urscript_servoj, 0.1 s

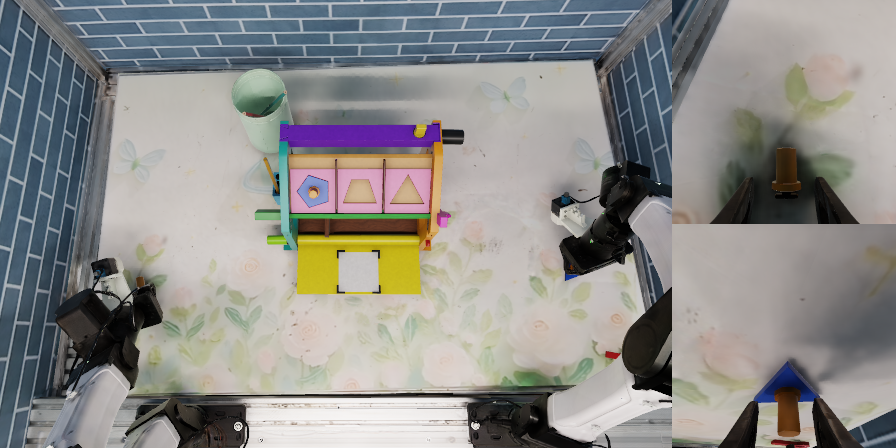R joints -20 116 79 -65 10 -40, 288 -444 29, -25 -9 -96, 34 -94 0, 38. L joints 32 73 16 4 8 12, 245 429 17, 59 19 -79, 30 -96 -1, 44. Camera 154 18 868, 26 2 -97, -1 -100 -2
servoj([-0.3432, 2.0274, 1.3729, -1.1274, 0.1739, -0.6933]) # right
rq_move(149) # right
servoj([0.5628, 1.2791, 0.2819, 0.0769, 0.1481, 0.2073]) # left
rq_move(134) # left

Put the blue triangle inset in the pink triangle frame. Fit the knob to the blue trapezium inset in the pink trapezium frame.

rq_move(160) # right
rq_move(145) # left
